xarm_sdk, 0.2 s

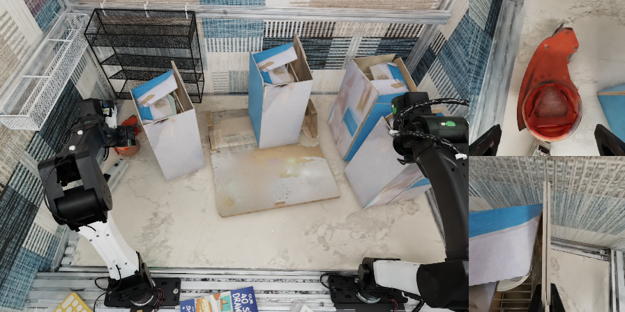R 233 -440 292, 19 -77 -61, -98 -19 -6, 6. L 466 442 94, 57 7 -82, 11 -99 -1, 92. Camera -138 40 861, 56 1 -83, -1 -100 -2
right.set_servo_cartesian([232.6, -440.1, 292.1, -174.2, -52.4, -83.3])
right.set_gripper_position(56)
left.set_servo_cartesian([466.3, 442.5, 94.2, -179.0, -34.8, 5.5])
left.set_gripper_position(838)

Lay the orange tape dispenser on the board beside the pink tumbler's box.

right.set_servo_cartesian([224.9, -442.5, 293.1, -178.6, -52.9, -79.8])
right.set_gripper_position(0)
left.set_servo_cartesian([466.5, 442.5, 94.4, -179.0, -34.8, 5.5])
left.set_gripper_position(850)
